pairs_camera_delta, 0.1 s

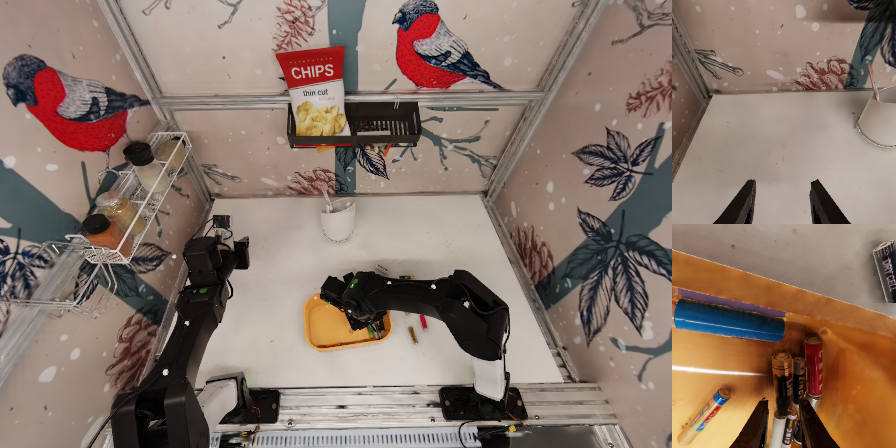R 97 267 848, 24 41 88, 89 -46 -2, 21. L -268 45 799, 5 -46 89, 100 3 -4, 37. Camera 858, -1 -63 -77

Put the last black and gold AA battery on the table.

R: position x=-3 y=-1 z=+5 rotation rx=+5.1 ry=-3.7 rz=-0.7 grip=+1 | L: position x=+0 y=+0 z=+0 rotation rx=+0.1 ry=+0.0 rz=+0.1 grip=+1
